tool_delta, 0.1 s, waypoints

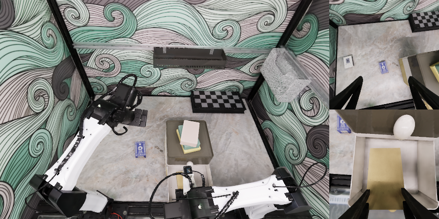R 107 727 194, -1 86 51, 100 -4 9, 56. L -118 572 453, 12 81 58, 99 -4 -16, 91. Camera 877, 2 75 66, 100 -2 0

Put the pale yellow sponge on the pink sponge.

R524496433515513500495 L503503503496500506501
